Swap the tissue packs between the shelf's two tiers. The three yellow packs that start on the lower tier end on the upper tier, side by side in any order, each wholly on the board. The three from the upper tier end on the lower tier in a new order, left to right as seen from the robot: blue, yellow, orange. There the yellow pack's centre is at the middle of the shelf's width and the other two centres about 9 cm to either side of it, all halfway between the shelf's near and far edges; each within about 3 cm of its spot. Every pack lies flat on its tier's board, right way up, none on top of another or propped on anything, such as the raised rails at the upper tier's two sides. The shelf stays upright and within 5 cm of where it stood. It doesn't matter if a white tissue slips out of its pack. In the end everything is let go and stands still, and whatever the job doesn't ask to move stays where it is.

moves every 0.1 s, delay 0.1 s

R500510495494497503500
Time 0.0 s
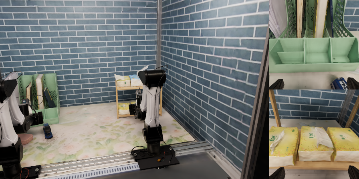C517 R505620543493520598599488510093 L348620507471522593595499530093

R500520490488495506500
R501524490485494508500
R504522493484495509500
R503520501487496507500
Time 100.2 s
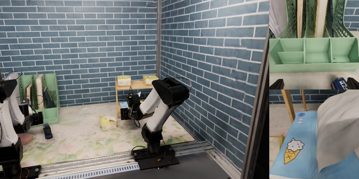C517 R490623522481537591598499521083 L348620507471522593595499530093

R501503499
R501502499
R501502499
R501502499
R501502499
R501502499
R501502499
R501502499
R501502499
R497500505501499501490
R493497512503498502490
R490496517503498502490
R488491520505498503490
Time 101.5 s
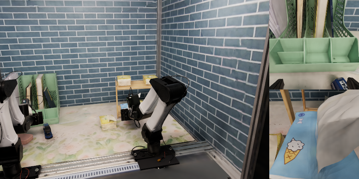C517 R490626523481540590598498522083 L348620507471522593595499530093

R485484524508498504490
R485482526509498505490
R486484528508498504490
R487485528508498504490
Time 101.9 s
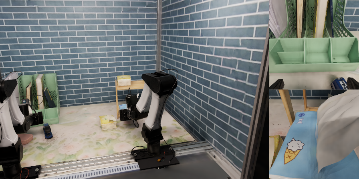C517 R488628529480540589597497523083 L348620507471522593595499530093

R489486531508499504490
R491489532508499504490
R492493535508500504490
R493496537508501504490
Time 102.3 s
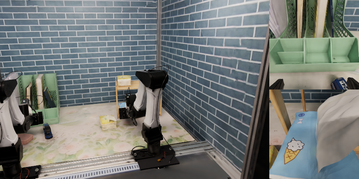C517 R486629537480538590597497522083 L348620507471522593595499530093

R492498539507501503490
R493498539507501503490
R494494529506501503490
R495497525505500502490
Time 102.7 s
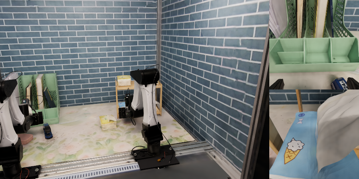C517 R485632548481537591598498521083 L348620507471522593595499530093

R496499522503500502490
R496501522
R496503519501500501490
R496503515
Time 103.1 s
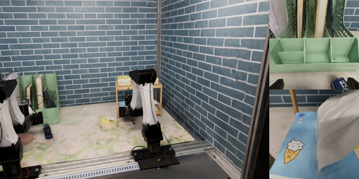C517 R485633554483536592598498519083 L348620507471522593595499530093

R496504513500499500490
R497505511
R498507509498500500490
R498506509
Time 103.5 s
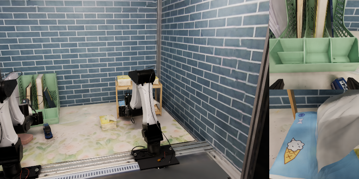C517 R484634558482535592598499519083 L348620507471522593595499530093

R499506509497501500490
R499505508497501500490
R499506505
R499506503
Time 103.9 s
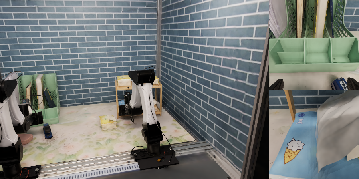C517 R484634561483536592598498519083 L348620507471522593595499530093

R500506502
R500506502
R500506501
R499506501
R500505501
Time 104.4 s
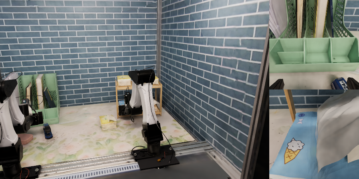C517 R484634561483536592598498519083 L348620507471522593595499530093

R500505500
R500505499
R501505498
R501505498
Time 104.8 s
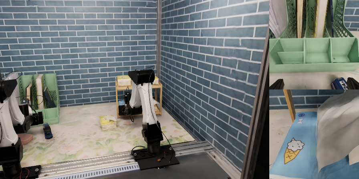C517 R483634561483536592598499519083 L348620507471522593595499530093

R501504498
R501504498
R501504498
R501504498
R501504498
R501503498
R500503498
R500503499
R500503499
R500502499
R500502499
R500502499
R500502499
R500502499
R500502499
R500502499
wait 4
R500501499500500500514
R500501499500500500510
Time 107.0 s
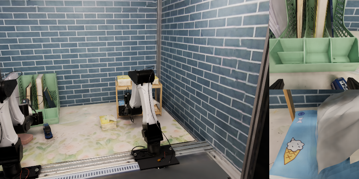C517 R483635561483537591598499518083 L348620507471522593595499530093

R500501499500500500509
R500497501
R499496501
R499496501
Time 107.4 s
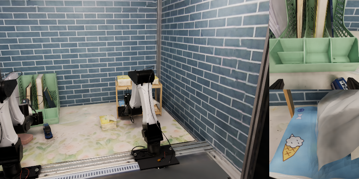C517 R484636561483538591598499518092 L348620507471522593595499530093

R496489499503499501500
R493483496505499501500
R495484493505500501500
R498484491506500502500
R500482488506500502500
R501482485506501502500
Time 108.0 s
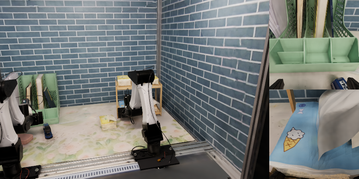C517 R484637558483540590598498519092 L348620507471522593595499530093

R505483482505502502500
R507485481503502501500
R510480475502503500500
R510474469502504500500
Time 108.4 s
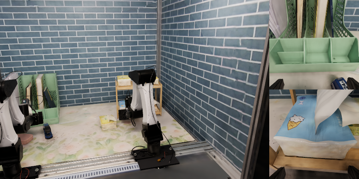C517 R486638550484541590598497519092 L348620507471522593595499530093

R506472475503504501500
R503473474504504502500
R501478470503505502500
R501480466503505502500
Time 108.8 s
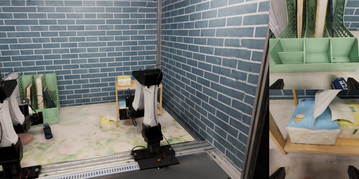C517 R488633542485541590598497518092 L348620507471522593595499530093

R496481465504504503500
R493486466504505503500
R490492464503505503500
R489494464503505503500
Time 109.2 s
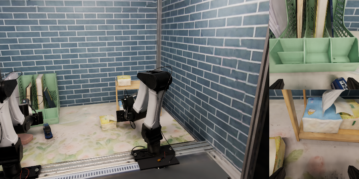C517 R485629529484540590598497519092 L348620507471522593595499530093

R491494465504506503500
R491494466504506504500
R489495468504505503500
R487496470504504503500
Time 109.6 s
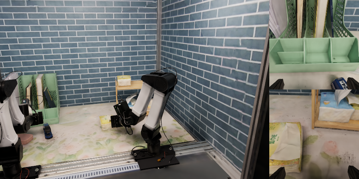C517 R477631513480539590597496524092 L348620507471522593595499530093

R486496471503504502500
R483495472503503503500
R480491476503502504500
R484488484504503506500
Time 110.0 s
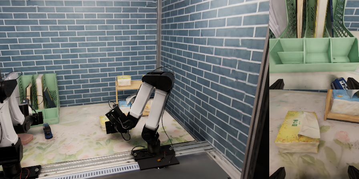C517 R470633502476540589596494529092 L348620507471522593595499530093

R484487491504502506500
R483488496503501506500
R484487499503501506500
R485486506502501507500
